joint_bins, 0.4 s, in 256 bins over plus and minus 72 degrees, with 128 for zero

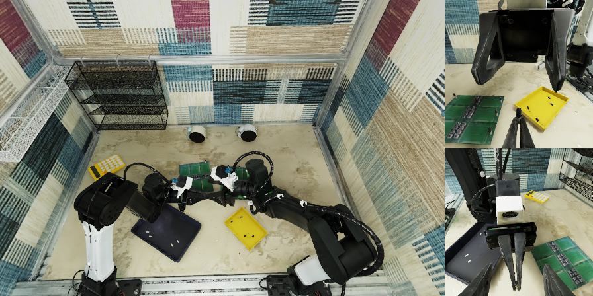R joints 28 83 39 21 -48 -19, 278 -24 172, 20 94 -27, 98 -21 0, 55. L joints -26 119 39 80 68 0, 279 -5 115, -8 -100 0, -100 8 0, 3. Camera -127 -61 884, 63 -1 -77, -3 -100 -1

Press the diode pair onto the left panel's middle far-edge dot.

141 128 148 89 159 126 150 128 128 128 128 128 128 0
